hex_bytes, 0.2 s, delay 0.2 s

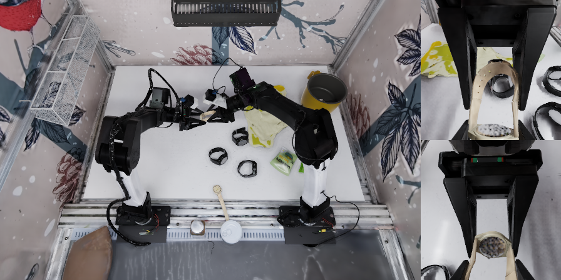R -7 783 509, -80 59 -6, -4 5 100, 42. L -39 801 508, 96 28 5, 6 -3 -100, 40. Camera 931, -1 89 46, 100 1 0

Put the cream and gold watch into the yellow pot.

8008008008008008009D5800800800800800800A37
